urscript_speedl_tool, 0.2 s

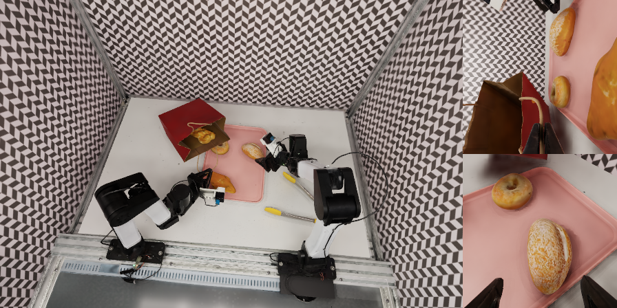R 142 905 532, -64 58 51, 63 2 77, 76. L -77 869 432, 52 15 84, 1 98 -18, 3. Camera 975, 1 86 51, 100 -1 0

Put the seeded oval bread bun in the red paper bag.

speedl(in_tool([-0.020, 0.026, 0.071, 0.00, 0.00, 0.00]), a=5) # right
rq_move(45) # right
speedl(in_tool([0.000, 0.000, 0.000, 0.00, 0.00, 0.00]), a=5) # left
rq_move(253) # left
